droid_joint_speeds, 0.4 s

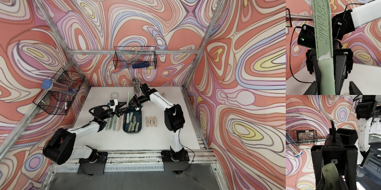R joints 28 115 98 -48 -79 112, 300 40 261, -38 91 -16, -92 -39 -4, 18. L joints -23 79 30 61 44 -6, 289 48 284, 36 -92 15, -93 -37 -4, 42. Camera -120 -68 896, 64 0 -77, -1 -100 -1

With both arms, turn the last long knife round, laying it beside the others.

[0.00, 0.00, 0.00, 0.00, 0.00, 0.00, 1.00, 0.01, 0.01, 0.00, 0.02, 0.00, 0.00, 1.00]
